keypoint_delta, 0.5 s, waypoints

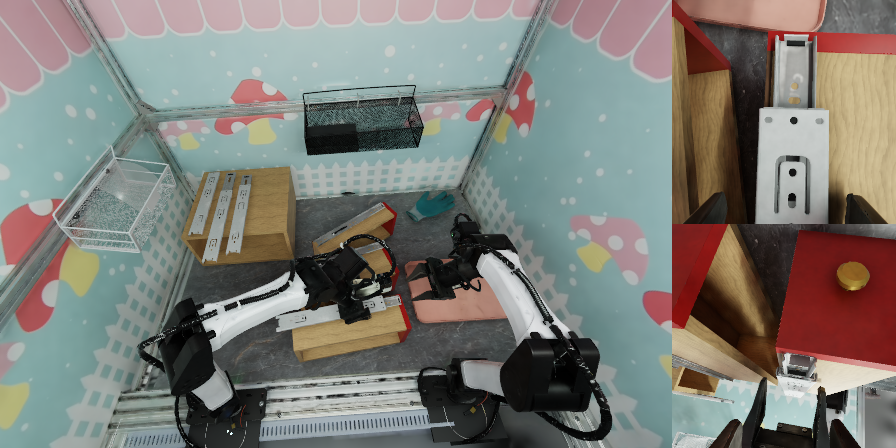R 188 680 328, -67 74 2, 16 17 -97, 49. L 54 716 304, 50 86 11, 20 1 -98, 69. Camera 863, -2 77 63, 100 3 0

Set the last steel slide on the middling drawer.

R500500500501501496499499504 L496508497499501494498502503
